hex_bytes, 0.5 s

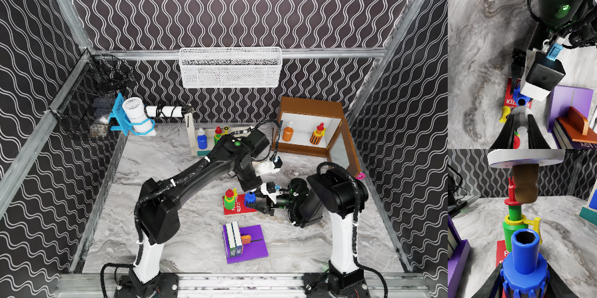R 97 830 412, -99 10 11, 11 -1 99, 44. L 95 711 410, 32 94 9, 28 0 -96, 16. Camera 888, -1 78 62, 100 1 0

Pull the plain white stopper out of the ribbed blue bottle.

800800800800800800A698078037F87FE809800FFF
